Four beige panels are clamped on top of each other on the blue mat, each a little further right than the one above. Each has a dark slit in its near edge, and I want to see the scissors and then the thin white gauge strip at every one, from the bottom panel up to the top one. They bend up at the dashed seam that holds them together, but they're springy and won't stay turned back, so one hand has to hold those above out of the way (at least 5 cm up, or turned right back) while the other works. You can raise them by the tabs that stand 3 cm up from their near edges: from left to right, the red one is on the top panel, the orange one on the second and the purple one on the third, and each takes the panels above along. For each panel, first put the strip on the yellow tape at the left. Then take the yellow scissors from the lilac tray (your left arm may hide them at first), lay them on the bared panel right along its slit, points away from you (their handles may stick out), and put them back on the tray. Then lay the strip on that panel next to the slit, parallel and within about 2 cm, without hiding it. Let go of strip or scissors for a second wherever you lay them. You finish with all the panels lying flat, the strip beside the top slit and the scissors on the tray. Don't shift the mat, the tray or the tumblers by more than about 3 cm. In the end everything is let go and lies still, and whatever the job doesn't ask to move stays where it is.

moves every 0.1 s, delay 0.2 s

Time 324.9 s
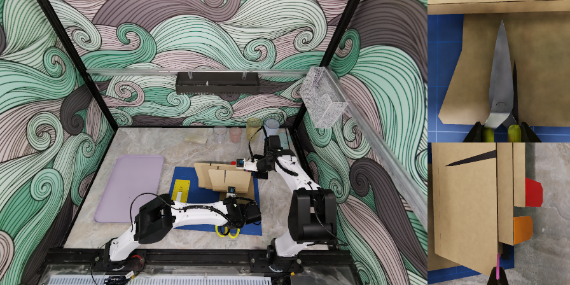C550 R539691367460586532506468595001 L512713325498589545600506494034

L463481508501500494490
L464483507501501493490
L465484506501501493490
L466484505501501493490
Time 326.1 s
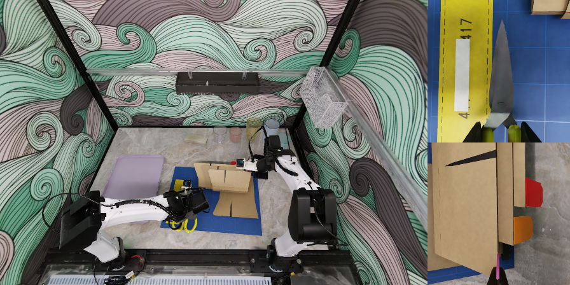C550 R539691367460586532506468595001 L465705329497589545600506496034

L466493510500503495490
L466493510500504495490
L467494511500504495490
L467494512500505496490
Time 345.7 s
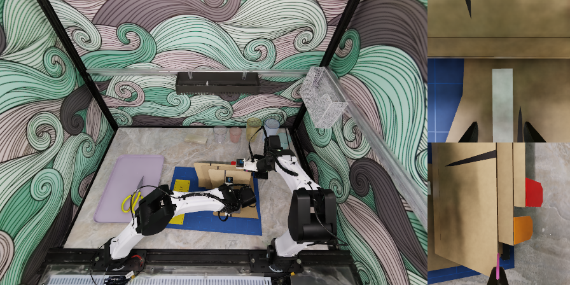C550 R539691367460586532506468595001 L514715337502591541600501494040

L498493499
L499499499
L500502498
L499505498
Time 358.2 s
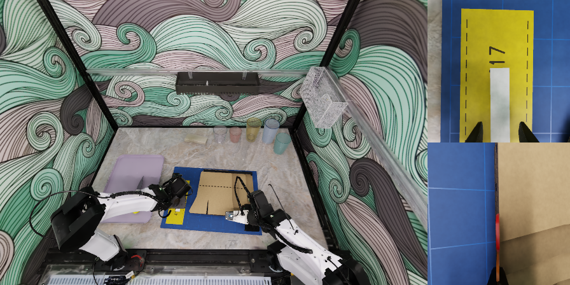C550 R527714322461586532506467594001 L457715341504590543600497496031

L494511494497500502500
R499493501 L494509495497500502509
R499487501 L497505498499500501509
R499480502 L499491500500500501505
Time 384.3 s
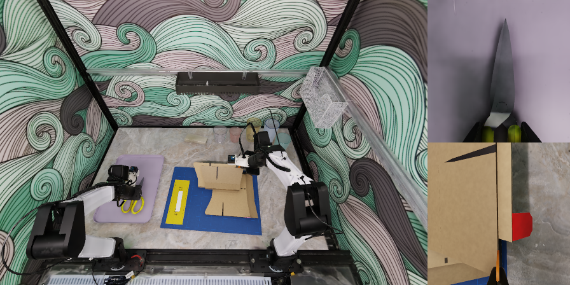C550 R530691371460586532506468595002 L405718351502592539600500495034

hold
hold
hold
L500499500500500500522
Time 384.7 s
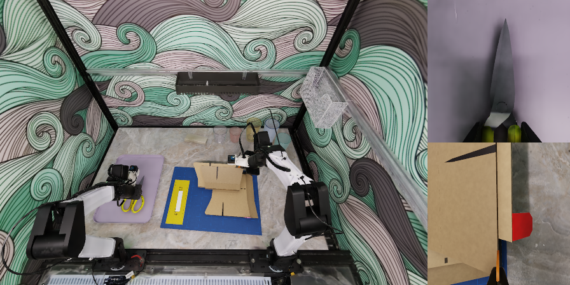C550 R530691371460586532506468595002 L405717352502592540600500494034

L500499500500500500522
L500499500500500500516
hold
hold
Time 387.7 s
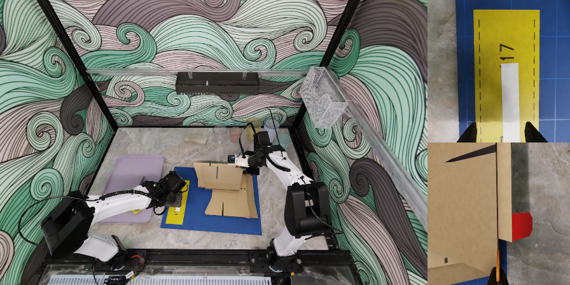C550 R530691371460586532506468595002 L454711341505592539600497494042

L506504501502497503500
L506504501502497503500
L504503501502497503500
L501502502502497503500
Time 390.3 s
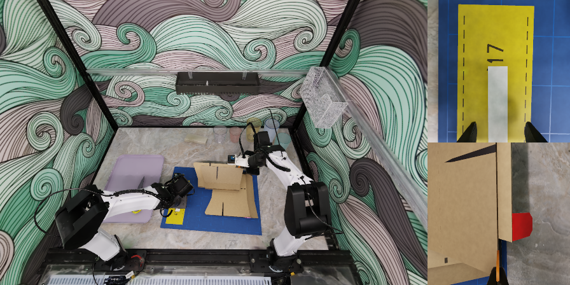C550 R530691371460586532506468595002 L458716341502592540600499497042

L498512499
L497510499
L497507499
L497505499
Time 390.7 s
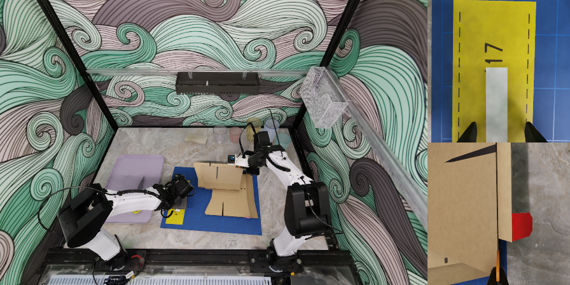C550 R530691371460586532506468595002 L458718341502591540600499497042

L497505498
L496505498
L496505498
L497504498
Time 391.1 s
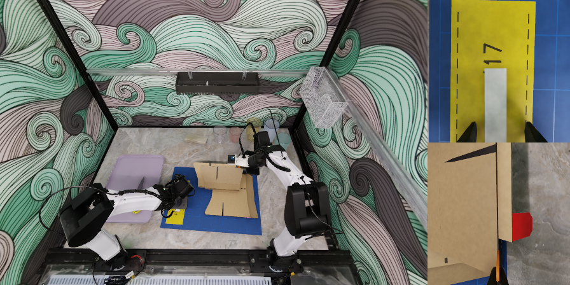C550 R530691371460586532506468595002 L458719341502591541600499497042

L498503499
L498503499
L498503499500501500482
L498503499500501500482
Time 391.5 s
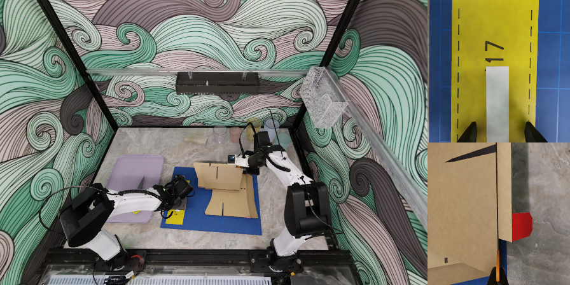C550 R530691371460586532506468595002 L458719341502591541600499497042

L500503499499501499484
L500503499499501499493
L501503498498500499492
L501503498498500499495
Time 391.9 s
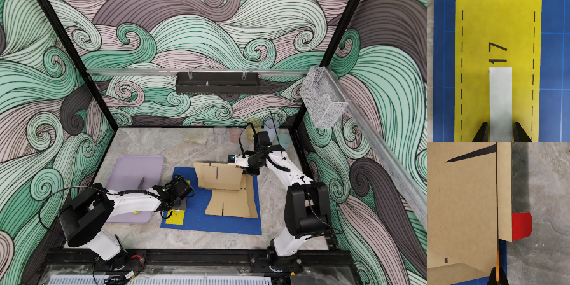C550 R530691371460586532506468595002 L457719341501591542600500496019

L501503498
L501503498
L501503498498500499506
L501503498
L501503498
L501503498
L501503498
L501503498
L501492498
L501482498
L505470498498500499504
L509459498
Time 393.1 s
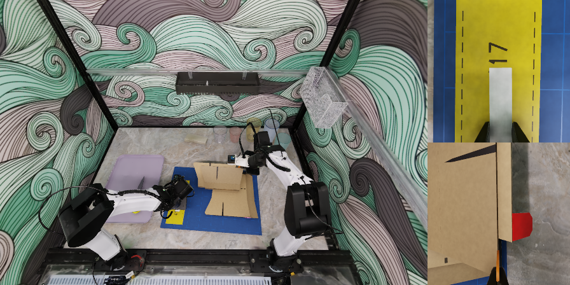C550 R530691371460586532506468595002 L457719341501591541600500496019

L519459499
L525466496
L533479491
L537489491499499501500
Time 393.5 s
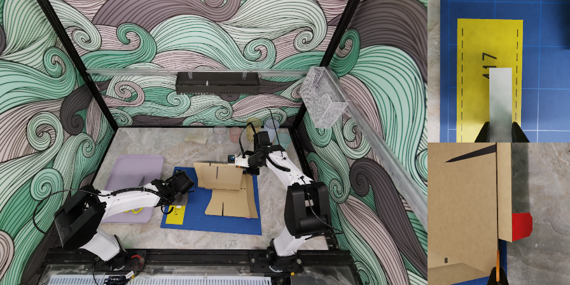C550 R530691371460586532506468595002 L462709342504591541600498495019

L539495492
L539496494501498502500
L540493496502497502500
L541492497502497501500
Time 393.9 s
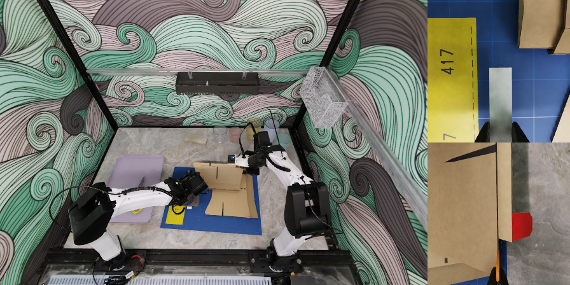C550 R530691371460586532506468595002 L474708340505592539600498493019

L541492498502497501500
L540493497502497502500
L539495496502497502500
L535497495501497502500
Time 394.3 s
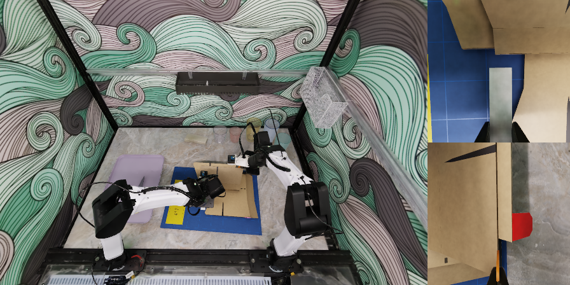C550 R530691371460586532506468595002 L491708339506592539600497492019

L522497496501497503500
L515501497501497503500
L511504498502497503500
L510506498502498503500
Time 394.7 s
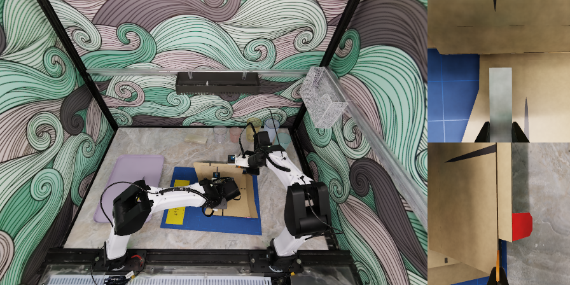C550 R530691371460586532506468595002 L502709338506592539600497493019

L507507498502498502500
L504505499502499501500
L503503500503498501500
L503502500503499500500
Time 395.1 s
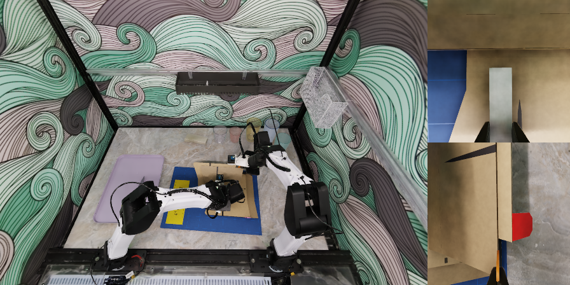C550 R530691371460586532506468595002 L504713337503592538600499493019

L501504500503499501500
L500505499
L499506499
L498507498502499502500
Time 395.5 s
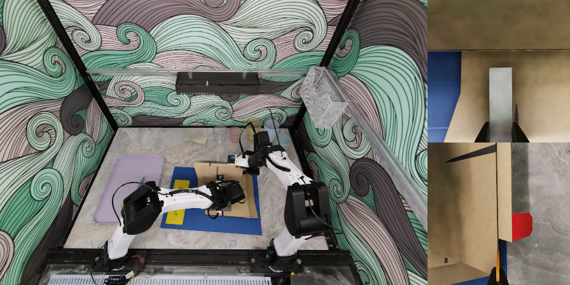C550 R530691371460586532506468595002 L505714338505592539600498494019

L498506498
L498504498
L499502498
L499501498
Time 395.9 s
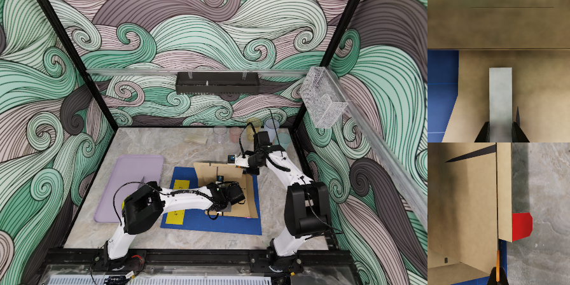C550 R530691371460586532506468595002 L505716338504592539600498494019

L498500498
L498500498502499502500
L498500498502499502500
L498500498
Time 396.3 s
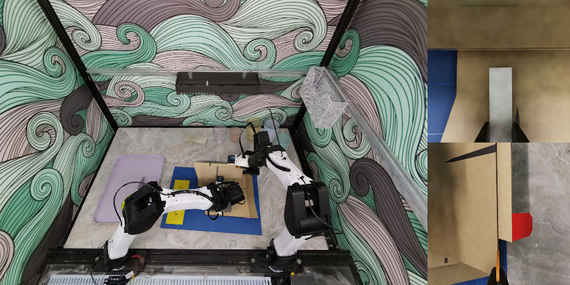C550 R530691371460586532506468595002 L505716338505592539600498494019

L497500499
L497500500
L497500501
L498500500
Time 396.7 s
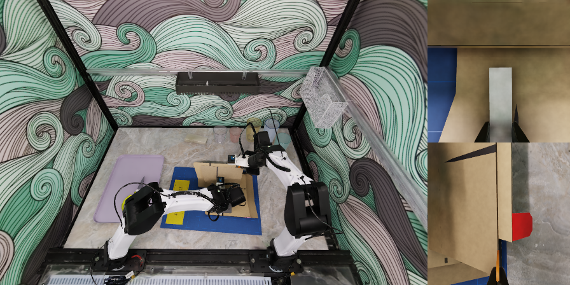C550 R530691371460586532506468595002 L505716337504591541600499495019

hold
hold
hold
hold
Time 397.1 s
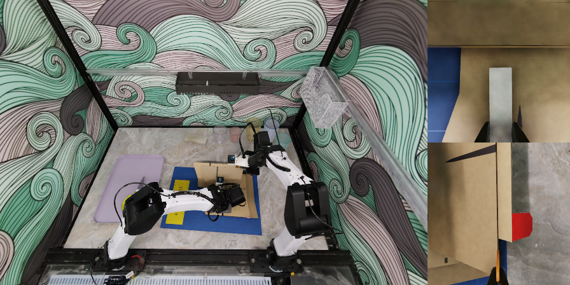C550 R530691371460586532506468595002 L505716337503591541600500495019

L501500501500500500522
L501500500500500500522
L501500500500500500514
L501498501
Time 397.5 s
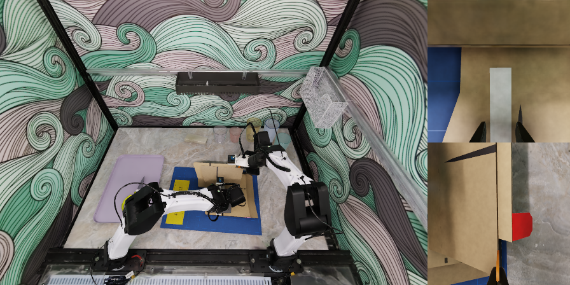C550 R530691371460586532506468595002 L505717337502591541600500495039

L501498501
L501498501
L502491501
L502483501
L502478501
L501476500
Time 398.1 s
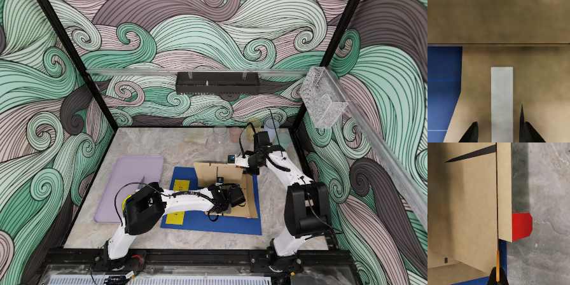C550 R530691371460586532506468595002 L505716337502591541600501495039

L499481500
L499485500
L500493500
L501499500
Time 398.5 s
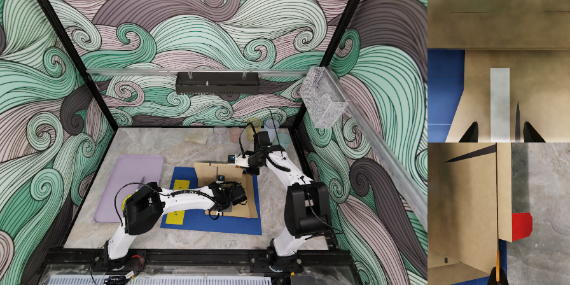C550 R530691371460586532506468595002 L505713337500592540600502495039

L501502500
L500505500
L500506500
L501506500
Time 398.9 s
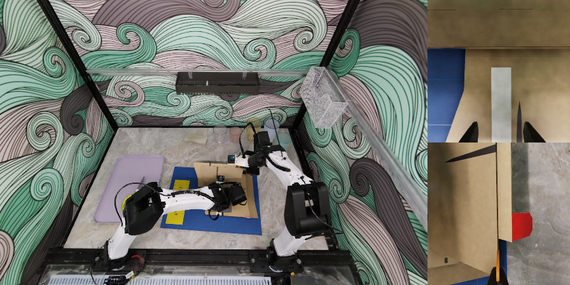C550 R530691371460586532506468595002 L504714337500592540600502495039

L500507500
L500506500
L500507500
L500508500
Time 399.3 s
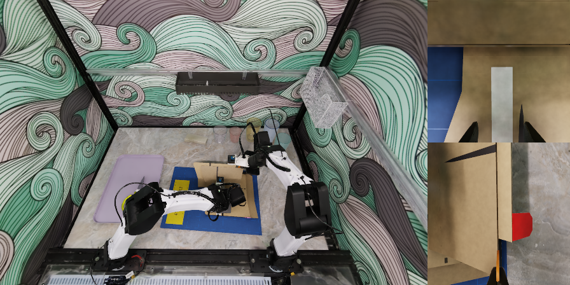C550 R530691371460586532506468595002 L504716337501591540600501495039

L499508500
L499507500
L499505500
L499504500
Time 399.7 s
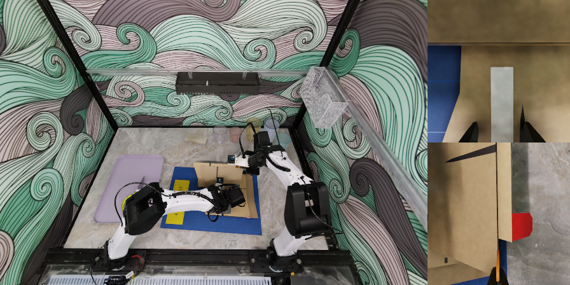C550 R530691371460586532506468595002 L504717337502591541600500495039

L499504500
L499504499
L498504499
L498504499
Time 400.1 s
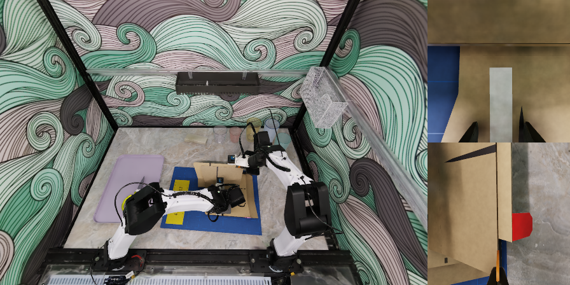C550 R530691371460586532506468595002 L505717337503591541600500495039

L498504499
L499504498
L499504497
L499504497
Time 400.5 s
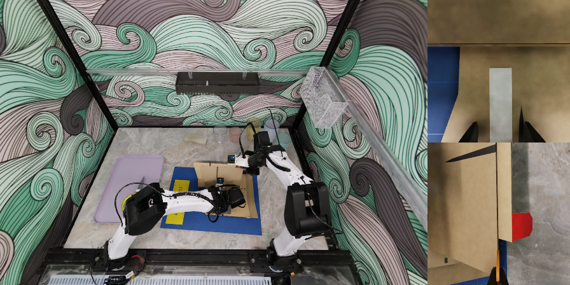C550 R530691371460586532506468595002 L505717337502591542600500494039

L499504497498500500485
L499504497498500500485
L499504497497500500485
L500504496497500500493
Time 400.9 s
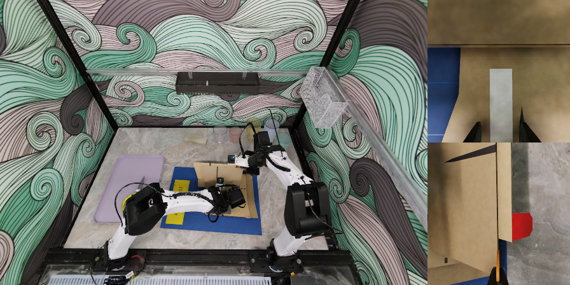C550 R530691371460586532506468595002 L505717337502590543600500495026

L500504496497500500492
L500504496497500500495
L500504496497500500500
L500504496497500500500
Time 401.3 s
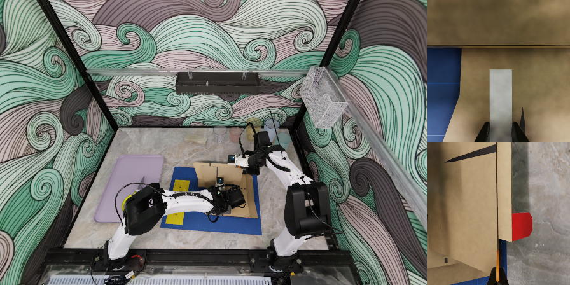C550 R530691371460586532506468595002 L505717337502590543600500495019

L500504497
L500504497498500500506
L500504497
L500504497
L500504498
L500504497
L500493497
L500483497
L497471498498500500504
L495459499
L486455503
L480450507503500497500
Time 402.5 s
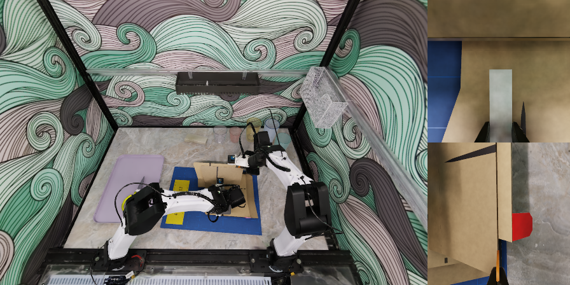C550 R530691371460586532506468595002 L504717336501592539600502495019

L470454510505500496500
L460464510505501497500
R500497495 L456474510505502499500
R499493491 L460478511505502498500
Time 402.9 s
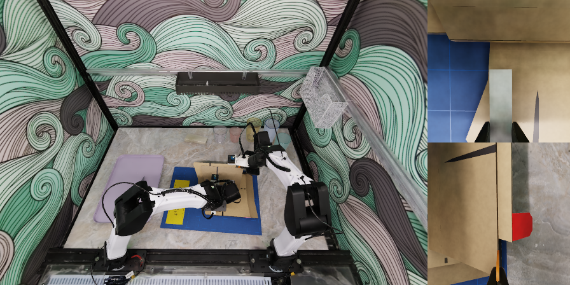C550 R530691371460586532506468595002 L494709335500593536600502497019

R499490484 L464478513506503496500
R499487478 L465478513507503495500
R499488473 L464478513507503495500
R499490470 L465478513507503495500
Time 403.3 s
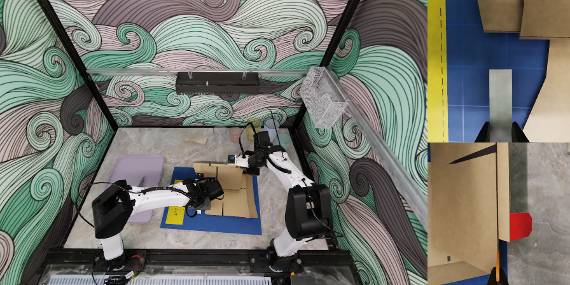C550 R530688370460586532505467594002 L480709336498594535600504497019

R499493466 L465480513507503496500
R499495463 L465481513507503496500
R499498461 L467487513507504497500
R499501460 L470492513508504497500
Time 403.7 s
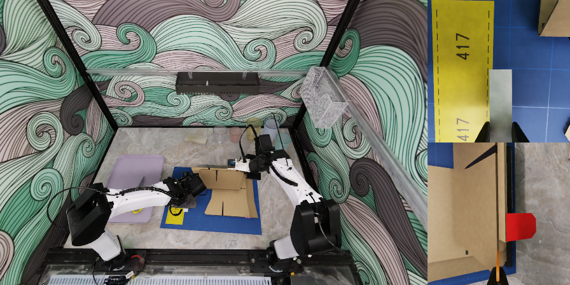C550 R529684361460586533505466594002 L466708337499594534600502498019

R500506459 L480500512508504497500
R500510460 L489505512508504497500
R500514461 L499505513508504497500
R500517464 L505503514508503497500
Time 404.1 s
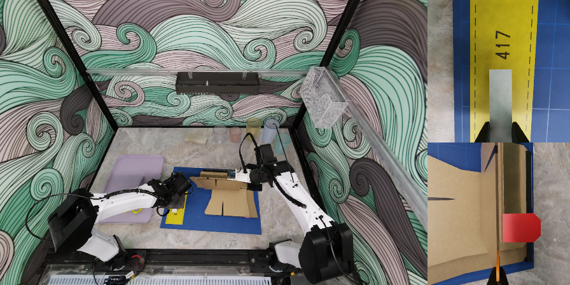C550 R528684346460586532505467594001 L454712337499594533600502497019

R500521467 L507500515508502497500
R500523471 L506500514508502497500
R501525477 L504499512507501498500
R501526481503501499499 L504497512507501498500
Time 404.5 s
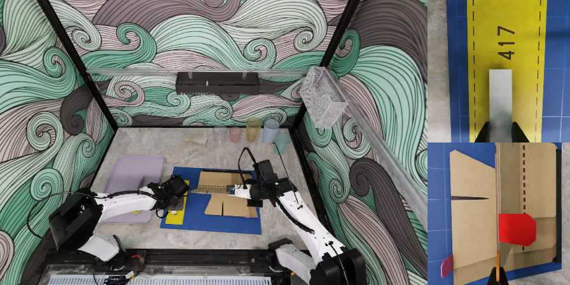C550 R527690334460587529505470595001 L454716337501594535600500496019

R501528484503501499499 L504493512507501499500
R502530485 L503492511507501499500
R502530489 L503491511506501499500
R502531491 L502491510506501500500
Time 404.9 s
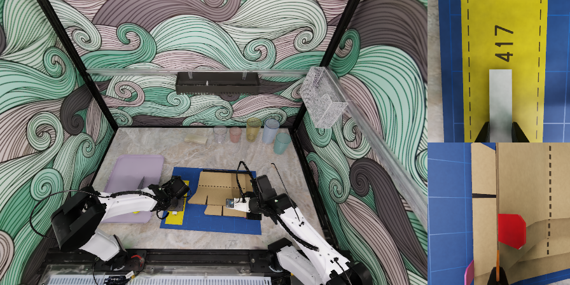C550 R527700325460586531505469595001 L454718338502593535600499495019

R503529494 L502490510506501500500
R503528496 L502490510506501500500
R503525498 L502491510506500500500
R503523499 L501491509505500500500
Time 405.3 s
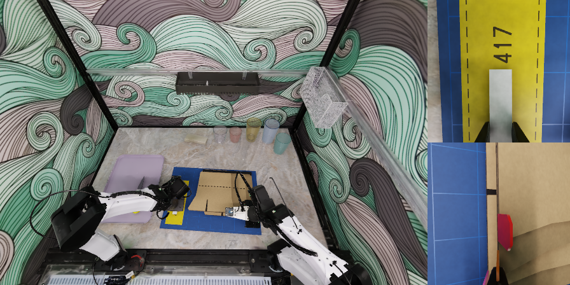C550 R527708323460586532505468595001 L455718338503593536600499495019

R503516500 L501492507504500499500
R503510501 L502493506503500499500
R503506501500501499519 L502493505
R504505501500501499519 L502495503
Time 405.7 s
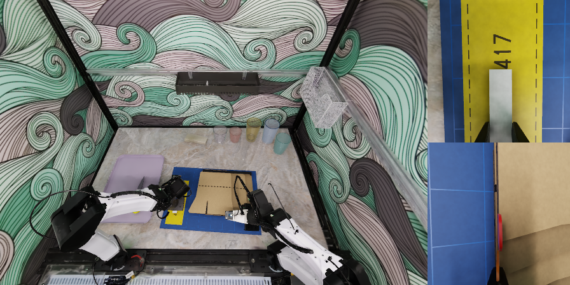C550 R527713322460586532505467594001 L455717339502592538600500494019

R504505501500501498514 L502497502
R509507501499503496500 L501498501
R510507501499504496500
R509506501499504496500
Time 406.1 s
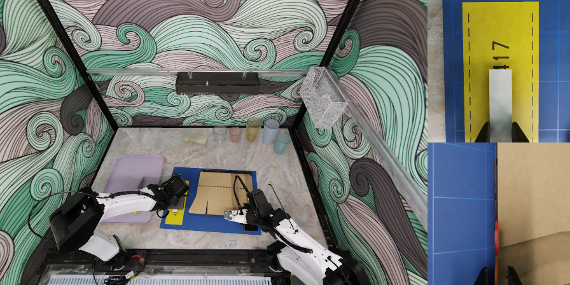C550 R525713322456584532504467594019 L455716340503592540600500494019

R508505501500503496523
R507503502500503497523
R505502501500502498512
R503501500
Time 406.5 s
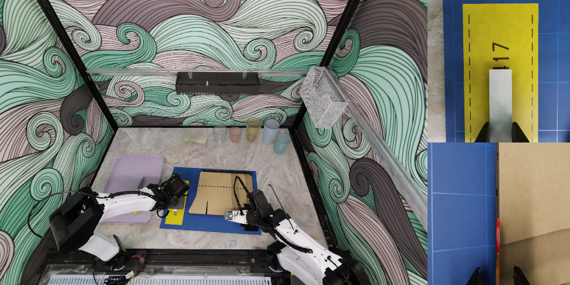C550 R526714322458585532504467594036 L455715340503592540600499494019

R501501499
R501501498
R495499498
R489496499
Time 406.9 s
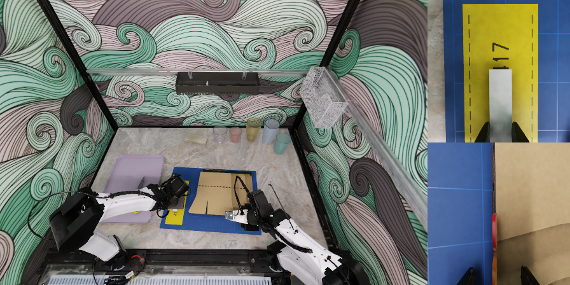C550 R527714322460586533505466594042 L455715340503591540600499494019

R484495500
R482493503
R483490508502503502500
R483486512504503504500
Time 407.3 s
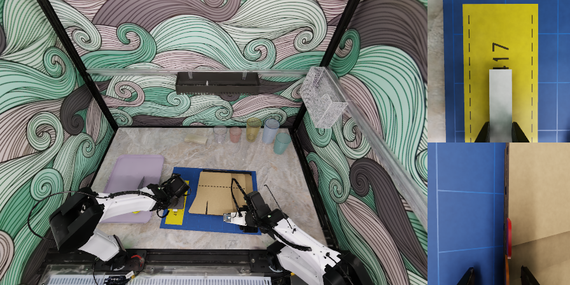C550 R525716320462588529502469595042 L455715340503591540600499494019

R485486513504503504500
R485486513504502504500
R484488512504502504500
R482489511504501504500
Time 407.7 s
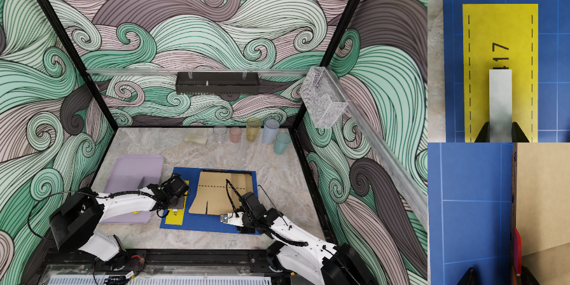C550 R523717320464589528503471596042 L455715340503591540600499494019

R484488511504501504500
R486487511504502505500
R488488511504502505500
R489488510504501504500
